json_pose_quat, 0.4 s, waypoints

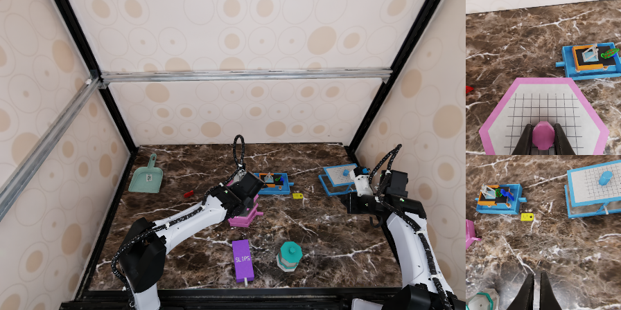R 329 -337 198, 59 23 -77, 13 -97 -19, 8. L 375 28 168, 70 -4 -71, -8 -100 -2, 20. Camera -109 38 907, 67 2 -74, 2 -100 -1
{"right": {"position": [0.329, -0.337, 0.198], "rotation": [0.112, -0.940, -0.029, -0.320], "gripper": 0.008}, "left": {"position": [0.375, 0.028, 0.168], "rotation": [0.003, 0.924, -0.040, 0.379], "gripper": 0.020}}

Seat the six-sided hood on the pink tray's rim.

{"right": {"position": [0.329, -0.336, 0.198], "rotation": [0.111, -0.941, -0.029, -0.319]}, "left": {"position": [0.379, 0.025, 0.143], "rotation": [0.013, 0.923, -0.036, 0.382], "gripper": 0.000}}
